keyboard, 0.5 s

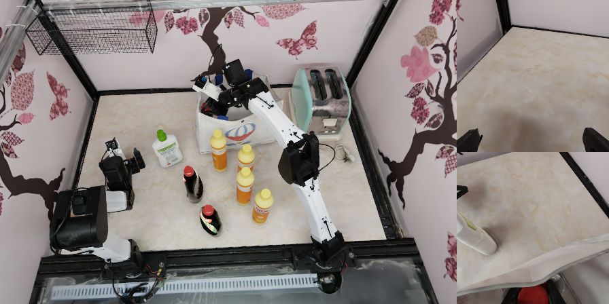R -93 765 622, -73 65 21, 30 3 95, 23. L -406 878 496, -31 38 87, 94 2 33, 89. Camera 962, -2 87 50, 100 2 0

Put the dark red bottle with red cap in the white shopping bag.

R> d4 f41 s5 k5 l3 x23
